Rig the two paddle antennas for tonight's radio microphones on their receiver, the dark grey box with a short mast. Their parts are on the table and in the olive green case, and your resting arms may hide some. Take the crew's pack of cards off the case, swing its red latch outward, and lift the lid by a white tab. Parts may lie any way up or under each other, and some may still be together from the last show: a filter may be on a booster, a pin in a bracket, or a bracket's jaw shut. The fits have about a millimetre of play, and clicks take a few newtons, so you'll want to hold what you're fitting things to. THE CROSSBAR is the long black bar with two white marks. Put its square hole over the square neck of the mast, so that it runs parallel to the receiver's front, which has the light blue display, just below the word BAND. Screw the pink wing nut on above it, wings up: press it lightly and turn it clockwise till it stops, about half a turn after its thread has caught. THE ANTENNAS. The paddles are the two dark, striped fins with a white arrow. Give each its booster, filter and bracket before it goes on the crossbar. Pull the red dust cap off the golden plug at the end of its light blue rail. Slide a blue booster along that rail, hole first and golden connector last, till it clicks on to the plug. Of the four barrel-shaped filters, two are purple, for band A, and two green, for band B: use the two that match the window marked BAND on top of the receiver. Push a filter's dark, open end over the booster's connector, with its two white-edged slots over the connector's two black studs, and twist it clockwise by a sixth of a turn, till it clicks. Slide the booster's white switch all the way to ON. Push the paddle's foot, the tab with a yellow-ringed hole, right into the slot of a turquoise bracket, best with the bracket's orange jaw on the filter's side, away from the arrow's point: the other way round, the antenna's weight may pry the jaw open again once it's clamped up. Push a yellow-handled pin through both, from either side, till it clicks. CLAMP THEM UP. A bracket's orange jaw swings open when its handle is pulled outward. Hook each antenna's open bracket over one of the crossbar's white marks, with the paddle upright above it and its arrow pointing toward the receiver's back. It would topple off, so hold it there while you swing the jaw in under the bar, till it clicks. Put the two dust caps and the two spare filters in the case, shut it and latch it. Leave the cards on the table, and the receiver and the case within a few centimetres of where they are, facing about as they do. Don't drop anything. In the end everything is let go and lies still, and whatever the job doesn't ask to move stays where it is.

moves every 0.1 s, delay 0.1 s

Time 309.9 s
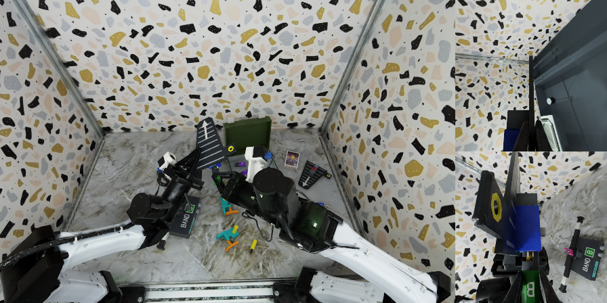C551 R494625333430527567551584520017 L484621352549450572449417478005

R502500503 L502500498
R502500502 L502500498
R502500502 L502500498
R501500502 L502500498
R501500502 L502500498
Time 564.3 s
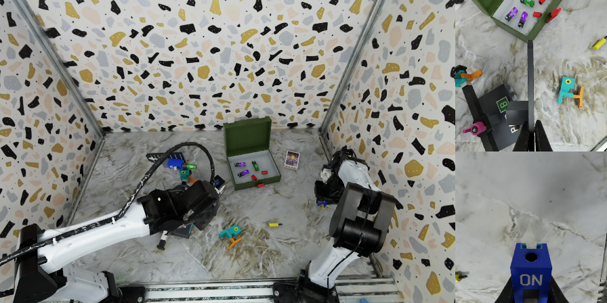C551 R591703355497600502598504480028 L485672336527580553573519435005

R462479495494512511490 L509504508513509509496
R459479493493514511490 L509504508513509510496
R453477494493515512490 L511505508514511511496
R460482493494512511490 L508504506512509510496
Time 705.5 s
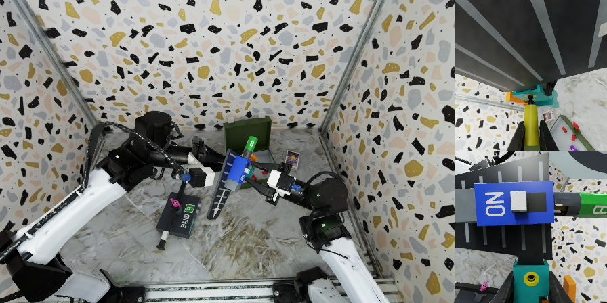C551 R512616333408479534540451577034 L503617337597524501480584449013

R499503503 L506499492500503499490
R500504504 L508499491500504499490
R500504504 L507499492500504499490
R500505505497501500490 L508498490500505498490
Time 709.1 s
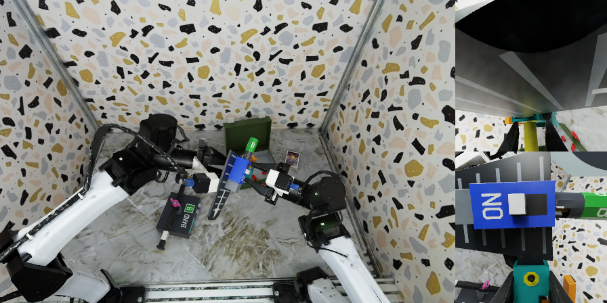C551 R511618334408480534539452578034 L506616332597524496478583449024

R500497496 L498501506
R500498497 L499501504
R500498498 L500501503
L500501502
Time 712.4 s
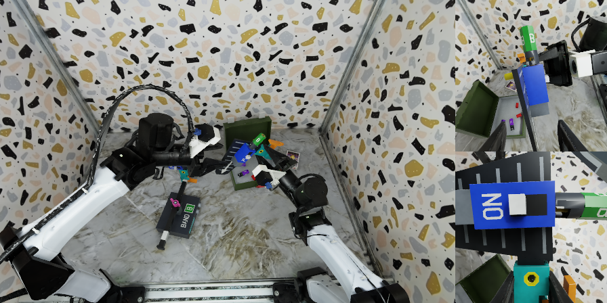C551 R527634363443476578557420517034 L499626351590534527522517404050

R507485500507505502490 L513494503499498496500
R505487499506503502490 L514495503500499496500
R503489499505502502490 L513495502500499496500
R502490499505501501490 L513494502501499496500
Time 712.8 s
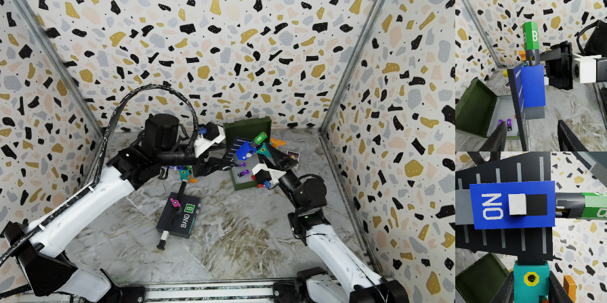C551 R528633364447473580558420512034 L502627352590534528524514404050

R502492499504501501490 L513493502501500497500
R501495500 L510492501502500497500
R501497500 L507491500502500497500
L505492498502500497500
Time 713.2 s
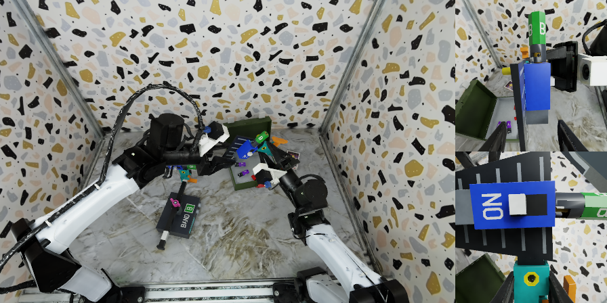C551 R529631364448470580559420508034 L504627354590534528525514404050

L505492498501500497500
L505492497501501497500
L505492497501501497500
L504493498502501497500
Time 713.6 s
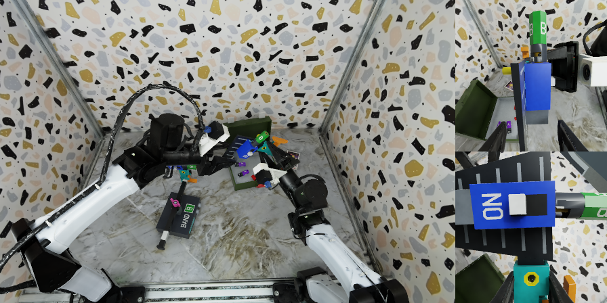C551 R529631364448469580559420508034 L505627354590533529525513404050

L503495499
L501497499
hold
hold
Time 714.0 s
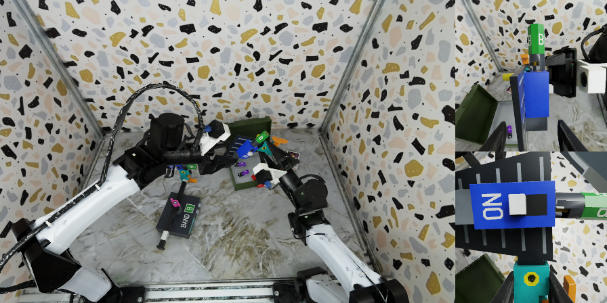C551 R529631364448469580559420508034 L506625353591531529525515404050

L500502499
L500502499
L500502499
L499502499
L499502499
L499502499
L499502499
L500502499
L500502499
L499502499
L499502499
hold
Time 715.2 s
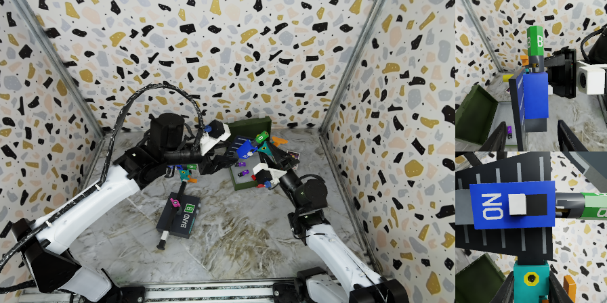C551 R529631364448470580559420508034 L506625353591531529525515404050

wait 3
L507503502499500499500
L513506504499499498500
L515507505499499497500
L517508508
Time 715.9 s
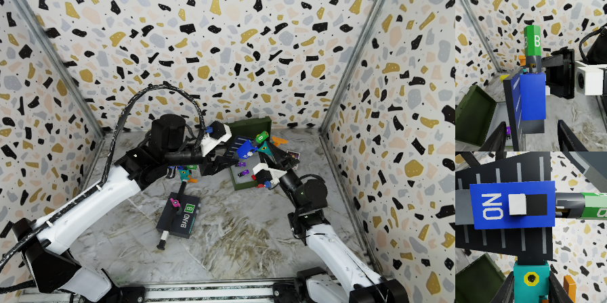C551 R529631364448470580559420508034 L507626352591530528525514404050

L516509512
L515509513
L511506511
L510503510
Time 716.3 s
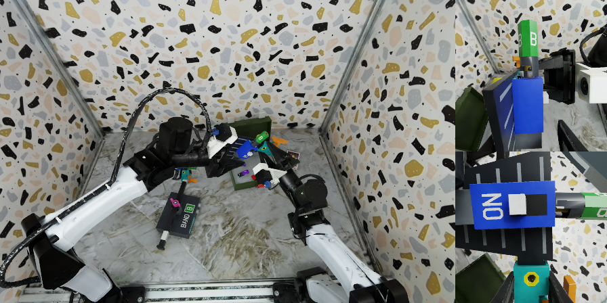C551 R529631364448470580559420508034 L511628353592530527524512404050

L510501509
L512502509
L513503510
L511501510
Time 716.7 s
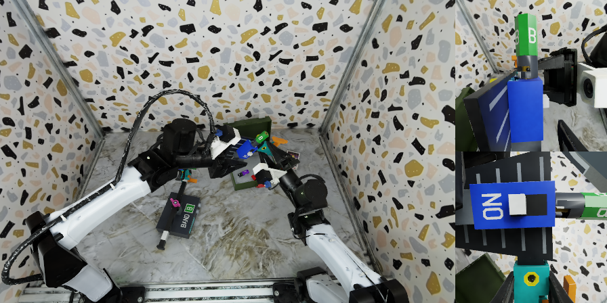C551 R529631364448470580559420508034 L513630353592530527524512404050

L508498510501497499500
L506495509502498499500
L505494508502498498500
L504494508502498498500
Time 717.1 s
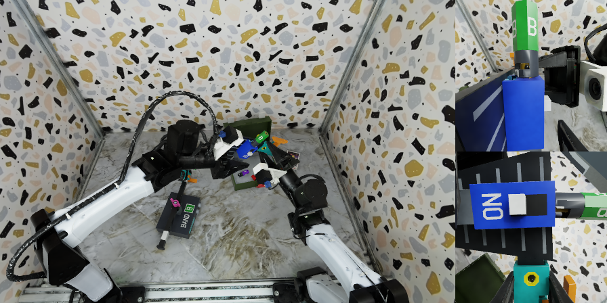C551 R529631364448470580559420508034 L514631354591531527524512404050

L504494508502498498500
L504495507
L503495504501499499460
L501497502501499499460
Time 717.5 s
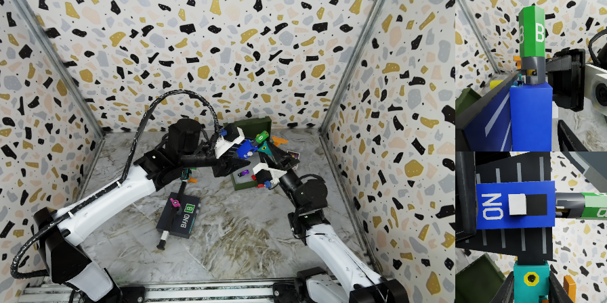C551 R529631364448470580559420508034 L515630355591530529526513404041

L500499500500500500468
L500500499500500500469
L500500499501500500469
hold
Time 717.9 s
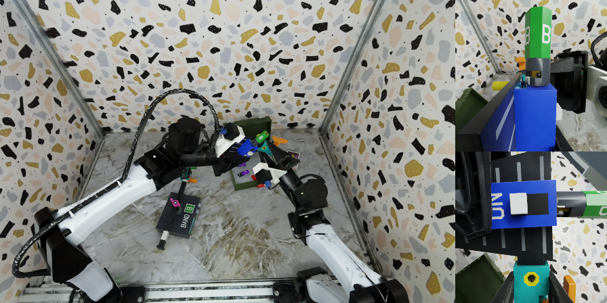C551 R529631364448470580559420508034 L515630356591529529527512404032

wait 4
R499501500500500500514
R499501500500500500514
R499501500500500500513
R499504501
R499506501 L499498501
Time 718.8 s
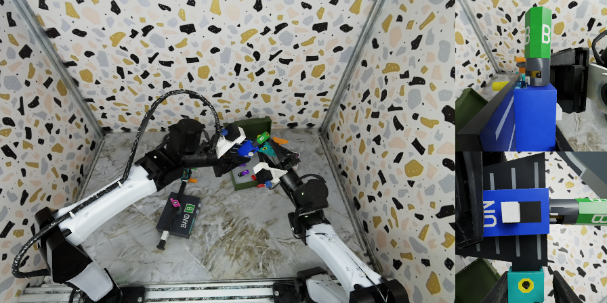C551 R529629364448468579560420506046 L515630355591530529527512404032

R499506501 L499498501
R500506501 L499498501
R500506501 L499498501
R500506501 L499498500
R500506501
R500505501 L500498499
R500505501 L500498499
R500505501 L500498499
R500504501 L500498499
R500504501 L500498499
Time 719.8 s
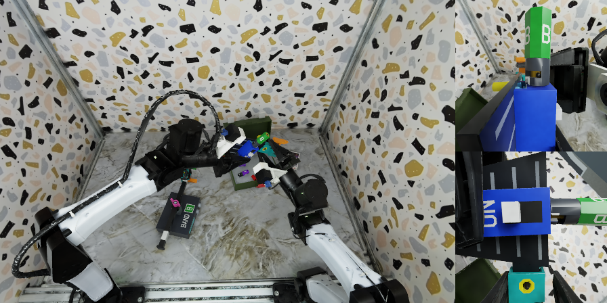C551 R529630364448469580559420507046 L515631355591530529527513404032

R500503500 L500497500
R500503500 L500497500
R500503500 L500497500
L500497499
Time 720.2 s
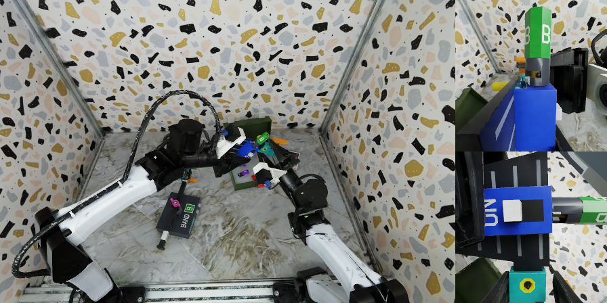C551 R529630364448469580559420508046 L515631355591530529527513404032

L500498499
L500497499
L500498499
L500498499
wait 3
R505503491
R511507482
R508514471500497497500
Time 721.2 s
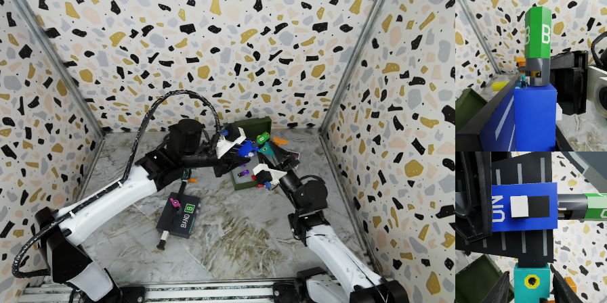C551 R529632363448470580559420508046 L515630355591529529526513404032

R501518466500494493500
R495519473499492493500
R483524480499490489500 L489499498501499504490
R473528484498488486500 L479500497503498508490
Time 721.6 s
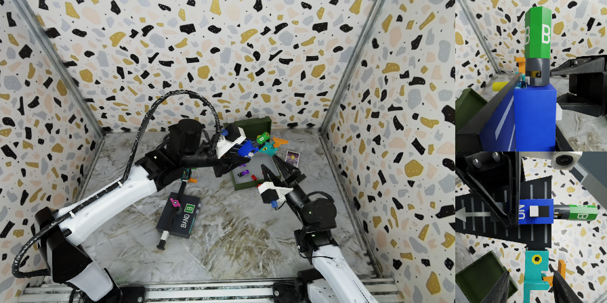C551 R531635352444469577556418507046 L515630355591529529526513404032

R470527486499488485500 L474500495503498510490
R467527484500487485460 L463502493504496514490
R467525483502488484460 L456505492505495517490
R468523483503488485474 L454509491504495519490
